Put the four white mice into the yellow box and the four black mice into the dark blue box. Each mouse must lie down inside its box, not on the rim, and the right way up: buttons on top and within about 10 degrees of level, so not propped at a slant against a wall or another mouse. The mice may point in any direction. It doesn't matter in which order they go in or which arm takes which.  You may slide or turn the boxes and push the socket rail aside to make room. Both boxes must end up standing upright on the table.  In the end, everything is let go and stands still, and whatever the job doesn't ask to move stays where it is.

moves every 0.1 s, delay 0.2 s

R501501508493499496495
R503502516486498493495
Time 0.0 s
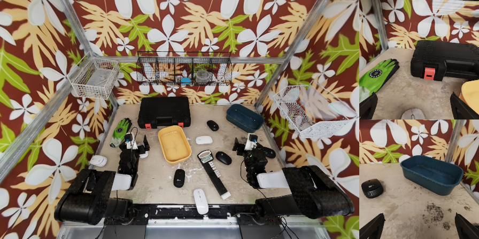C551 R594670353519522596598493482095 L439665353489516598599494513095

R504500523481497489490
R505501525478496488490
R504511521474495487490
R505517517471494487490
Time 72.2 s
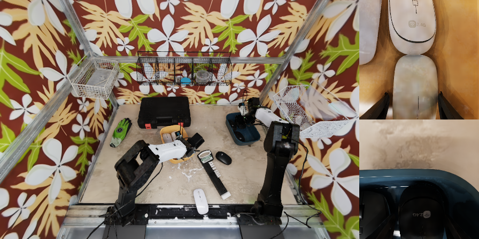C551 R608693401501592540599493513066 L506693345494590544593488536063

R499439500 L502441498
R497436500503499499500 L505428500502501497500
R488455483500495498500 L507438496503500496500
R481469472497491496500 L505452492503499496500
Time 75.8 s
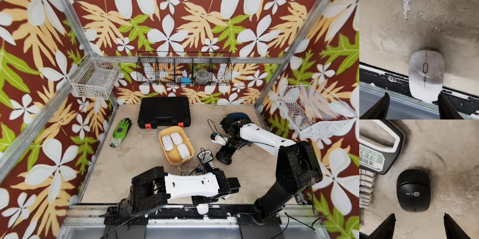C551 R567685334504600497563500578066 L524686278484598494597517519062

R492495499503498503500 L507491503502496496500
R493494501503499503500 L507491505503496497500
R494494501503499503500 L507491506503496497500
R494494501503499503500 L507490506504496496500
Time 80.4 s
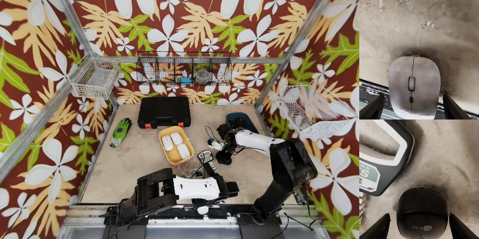C551 R564696333501600499561500579080 L527696277487599495596514522076

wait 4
R500500500500500500495 L500499500500500500495
R500500500500500500495 L500499500500500500495
R500500500500500500490 L500499500500500500490
R500500500500500500490 L500499500500500500490
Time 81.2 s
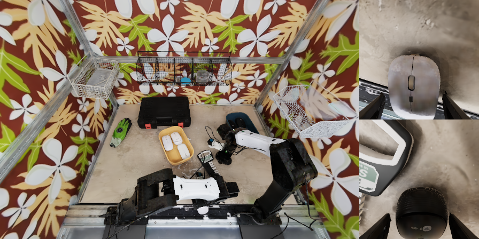C551 R564696333501600499561500579078 L527696277487599495596514522073

R500500500500500500490 L500499500500500500490
R500500500500500500490 L500499500500500500490
R500500500500500500490 L500499500500500500490
R500500500500500500490 L500499500500500500490
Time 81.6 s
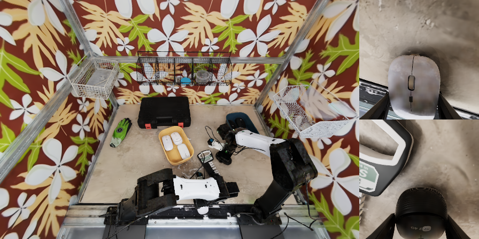C551 R564696333501600499561500579062 L527696277487599495596514522057

R500500500500500500490 L500499500500500500490
R500500500500500500495 L501500500500500500495
R500500500500500500495 L501499500500500500495
R501483501500500500495 L500483502500500500495
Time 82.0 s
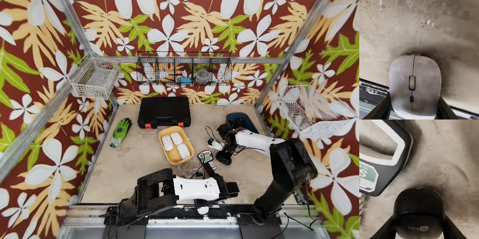C551 R564696333501600499561500579060 L527696277487599495596514522055

R503466502500501500505 L499467504500500500505
R511457510500505499500 L492463515
R518452520502509499500 L484464526500498499500
R516464516502508499500 L482474523
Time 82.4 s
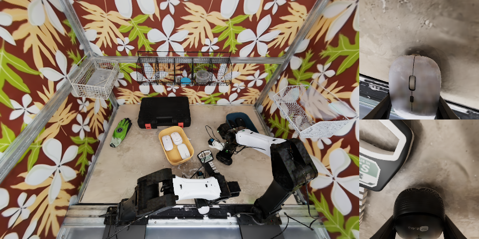C551 R565694333502600497562501578060 L527693277486599495596514522055

R518469512500508499500 L480476529
R519470511499509498500 L478477529500500500500
R522465518500511498500 L475475533
R526469522500513498500 L473472538500499499500
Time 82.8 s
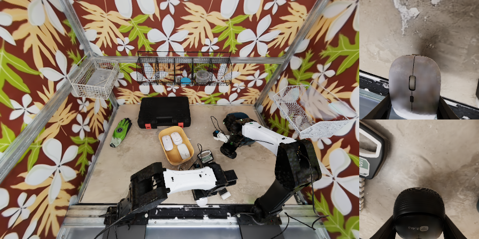C551 R571683340502600499569500572060 L523686286487599495596514526055

R526478519498513498500 L473471539
R526484516497512498500 L474472537500500499500
R527489518498513498500 L476473537
R529491522499514497500 L477474538501501498500
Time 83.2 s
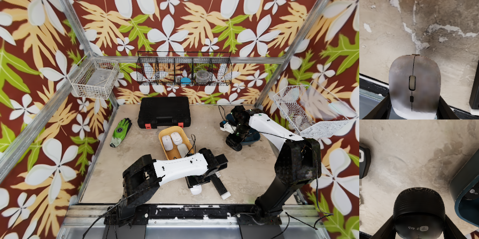C551 R578675348502600501577498563060 L517680296487599494594514530055

R530493524499515497500 L476475539501501498500
R530495526499516497500 L475479539501500498500
R530495525500516498500 L475483540
R530496525500516498500 L475487540501501499500
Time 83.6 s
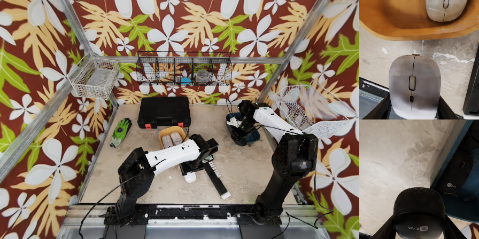C551 R588674356503600499587497550060 L509675310488599493593514533055

R530496525500516498500 L475490540501501499500
R529496525500516497500 L476493540501501499500
R527497522500514497500 L477497537
R520497515500511498500 L483500528500502501500
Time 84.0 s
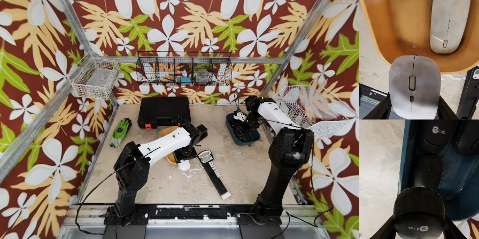C551 R598674366504600500594496535060 L502672323490599494592511536055

R517499512499510498500 L486503523
R514500510499509499500 L488504519499502501500
R513501511500508498500 L489504518
R512502508500507499500 L489504518
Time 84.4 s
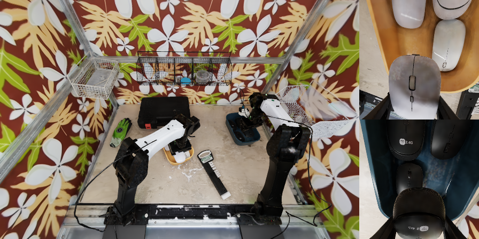C551 R604674371506600500597495525060 L498672331490599494592512536055

R511501507500506498500 L490503515500500500500
R509500508500505499500 L492503513
R508499508500504498500 L493502512
R508499507500504499500 L494503513
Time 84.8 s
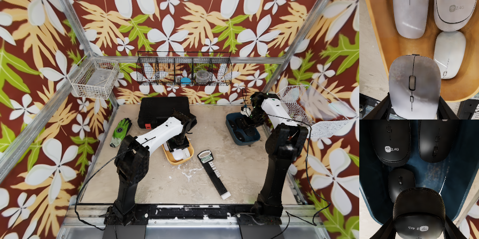C551 R607675373506600499598494520060 L495673335490599493592512537055

R508500506500504499500 L494503514
R508500505500504499500 L494503513
R506499503500503499500 L496502510
R503498502 L497501508
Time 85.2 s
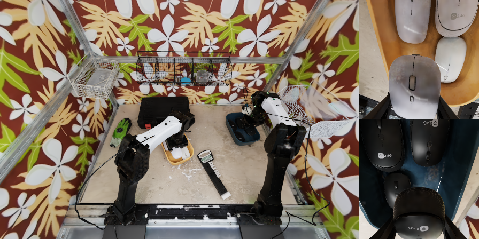C551 R609676375506600499598494517060 L494674337490599493592512538055

R502498502 L498500507
R502498502 L499500507
R502497502 L498501506
R502498502 L498501505
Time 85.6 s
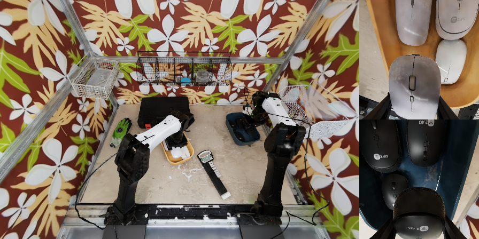C551 R609676375506600499599494515060 L493674337490599493592512537055

L498501503
L500501502
hold
hold
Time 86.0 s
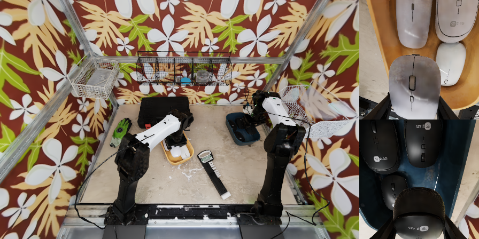C551 R610675376507600500599493515060 L493674339489599493592512537055

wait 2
R503513499 L502513497500497500500
R506524499500498500500 L503524494500496500500
R507532498 L502532491500495500500
R506521502502497499500 L501526492500495500500
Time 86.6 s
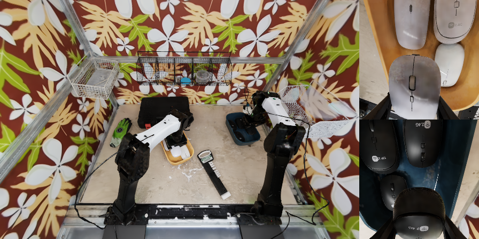C551 R610677376507600498599494514060 L493675339490599494592512537055

R505514505504497499500 L503521495501496499500
R503511506505497499500 L504517496501497499500
R503512503504498500500 L503518494
R503510502503498500500 L502517493
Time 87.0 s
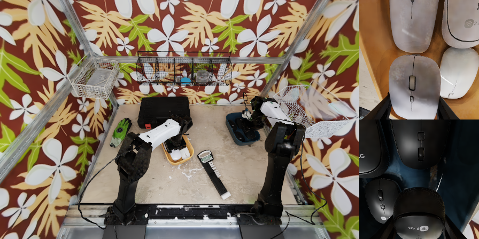C551 R612687374507600496599494515060 L492684338490599494591512541055

R503505504504498499500 L502515493
R502504504504498499500 L501514492
R501506501503498500500 L501514492
R502505501503498500500 L501514491
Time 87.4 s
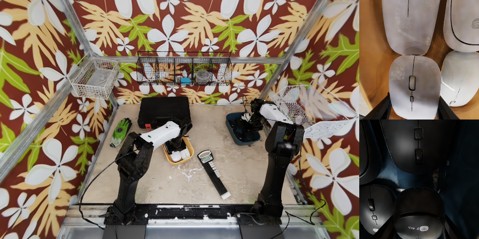C551 R613691374507600497599494515060 L492687338490599494590511542055

R502504501503498500500 L501513491
R501501501503498500500 L501511492
L501508492
R498497501 L500506493
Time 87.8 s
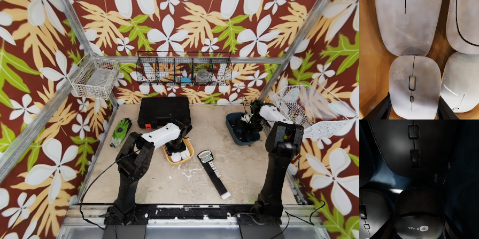C551 R614693374508600497599493515060 L492690337491599494590511542055

R498496501 L500505492
R498496501 L499505491
R498494501 L499505491
R498494501 L499504493
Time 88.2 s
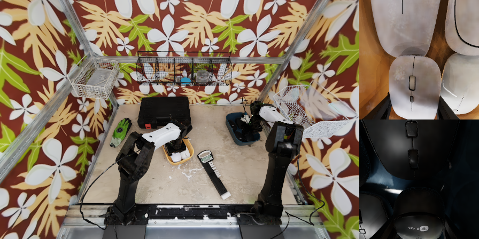C551 R614694374508600498599493516060 L493691337491599494590511542055

R498494500 L500501496
R498494500
R499495501
R499497502
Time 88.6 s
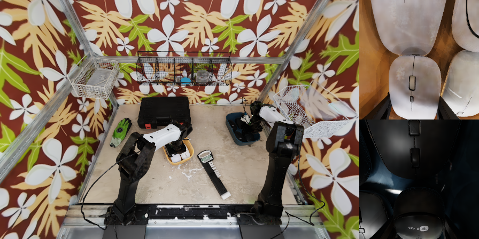C551 R614693374508600498598492516060 L492692336490599493590512542055

hold
hold
hold
R500499501500500500514 L501500499500501499514
R500499501500500500506 L501499499500501499506
